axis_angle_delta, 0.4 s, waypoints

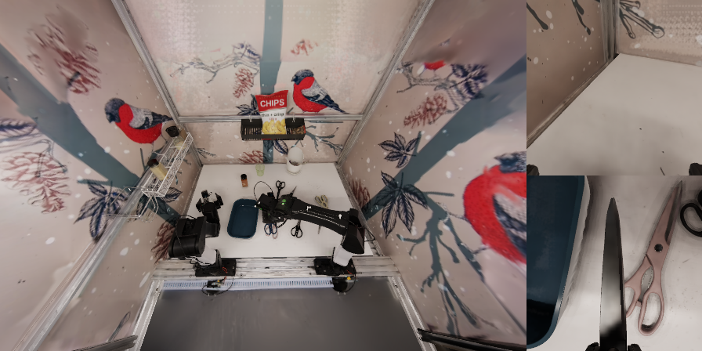R 203 28 155, 28 18 -94, 13 -98 -15, 15. L 355 393 117, 89 42 -20, 42 -91 -3, 86. Camera -120 59 894, 64 0 -77, -1 -100 -1

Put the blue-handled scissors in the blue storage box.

right position: 4.3 12.4 -1.2; rotation: 0.54 -0.07 -0.84 14.2; gripper: 0.0
left position: -0.1 0.3 0.0; rotation: -0.03 0.00 1.00 0.6
